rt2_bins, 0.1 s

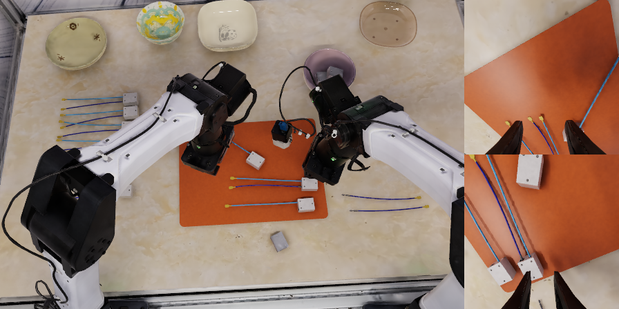R 294 -119 53, 2 24 -97, 91 -41 -9, 26. L 308 86 67, 0 0 -100, 92 -38 0, 42. Camera 6 12 853, 37 4 -93, 1 -100 -4

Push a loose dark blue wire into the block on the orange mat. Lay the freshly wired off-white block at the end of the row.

0 124 119 126 133 127 132 186 131 117 125 128 128 122 139
